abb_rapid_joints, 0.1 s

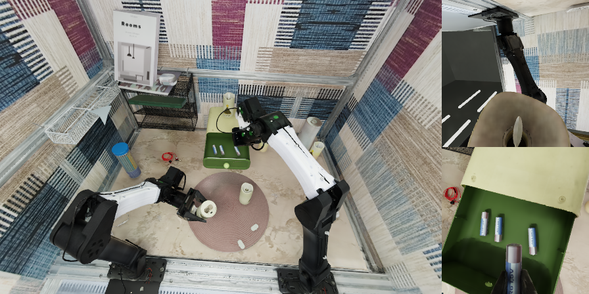R joints 32 114 129 -67 1 16, 422 -38 276, 50 31 -81, 32 -93 -15, 13. L joints -21 83 39 -27 85 -99, 162 65 164, -32 -94 -7, 93 -33 13, 52. Camera -99 6 817, 66 3 -75, 7 -100 1
T_ROB_R: MoveAbsJ [32.1,114.1,128.7,-67.3,1.1,16.4], vmax, fine, tool0;
T_ROB_R: g_MoveTo 13.4;
T_ROB_L: MoveAbsJ [-21.1,83.0,38.7,-27.1,84.9,-99.3], vmax, fine, tool0;
T_ROB_L: g_MoveTo 51.8;

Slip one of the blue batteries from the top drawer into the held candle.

T_ROB_R: MoveAbsJ [32.0,103.4,122.9,-73.9,-13.3,31.1], vmax, fine, tool0;
T_ROB_R: g_MoveTo 0.0;
T_ROB_L: g_MoveTo 11.0;
